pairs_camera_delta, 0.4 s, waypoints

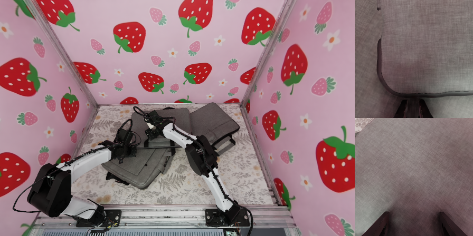R -152 86 961, -37 18 91, 75 -52 41, 69. L -270 198 897, 3 25 97, 100 -3 -2, 13. Camera 879, -2 -63 -78

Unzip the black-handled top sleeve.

R: position x=+4 y=+8 z=+6 rotation rx=-1.4 ry=+1.4 rz=-0.6 grip=+1 | L: position x=-6 y=+0 z=+3 rotation rx=+0.5 ry=-1.6 rz=+0.8 grip=-4
